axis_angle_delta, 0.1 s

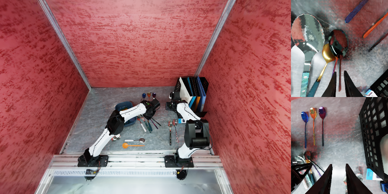R 396 -267 125, 48 12 -87, 0 -99 -14, 30. L 358 -108 38, 24 -13 -96, 71 -65 26, 16. Camera -131 -58 901, 64 -1 -77, 0 -100 1

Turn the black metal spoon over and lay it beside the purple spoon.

right gripper: 3.1
left position: -0.1 -0.7 -1.3; rotation: -0.20 -0.01 -0.98 2.0; gripper: 1.5
